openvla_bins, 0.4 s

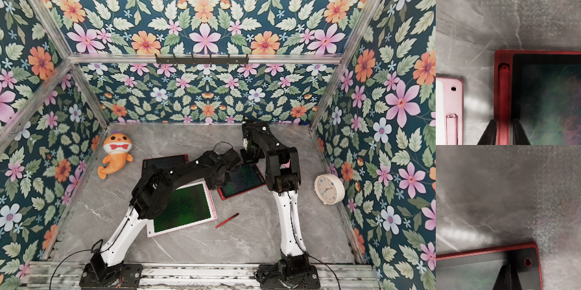R 155 93 1059, 0 64 77, 98 -14 11, 0. L -1 176 989, 0 44 90, 93 -34 16, 17. Camera 898, 0 -63 -78

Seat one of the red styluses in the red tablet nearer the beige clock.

128 128 129 128 128 128 0 130 127 119 128 128 128 38
